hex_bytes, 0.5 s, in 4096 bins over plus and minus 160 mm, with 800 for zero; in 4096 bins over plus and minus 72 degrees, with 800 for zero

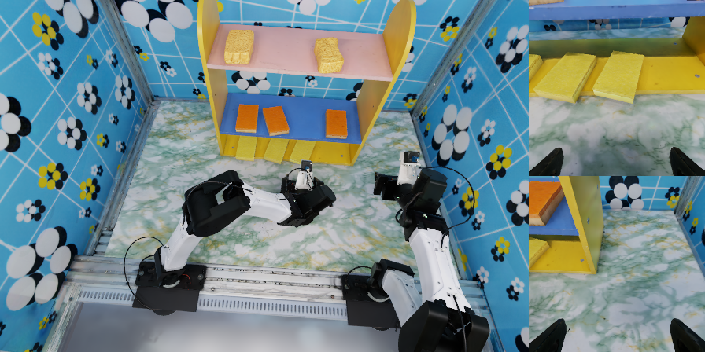R 393 707 448, 5 49 87, 100 0 -6, 89. L 132 796 493, 8 40 91, 100 2 -9, 89. Camera 871, 1 85 53, 100 -1 0

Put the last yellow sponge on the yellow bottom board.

done
